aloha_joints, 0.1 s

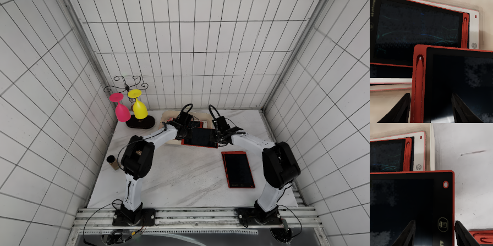R joints 26 103 71 -26 7 34, 410 -130 99, 51 11 -85, -12 -97 -20, 50. L joints -32 118 90 -32 -5 -29, 439 47 94, 46 -21 -86, -9 -98 19, 52. Camera -119 51 892, 63 0 -77, -1 -100 -1
[-0.554, 2.052, 1.567, -0.563, -0.092, -0.514, 0.56, 0.449, 1.805, 1.239, -0.460, 0.127, 0.590, 0.54]

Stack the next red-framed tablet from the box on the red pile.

[-0.586, 2.025, 1.544, -0.533, -0.019, -0.528, 0.55, 0.452, 1.777, 1.212, -0.404, 0.042, 0.567, 0.54]
